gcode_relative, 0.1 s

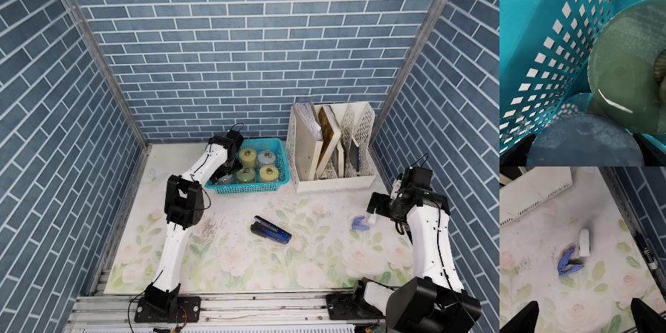R 244 -414 173, 37 -17 -91, -42 -91 0, 90. L 490 153 73, 25 20 -95, 57 -82 -2, 90. Camera -125 29 883, 63 1 -78, -1 -100 -2

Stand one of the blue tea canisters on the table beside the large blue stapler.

G4 P0
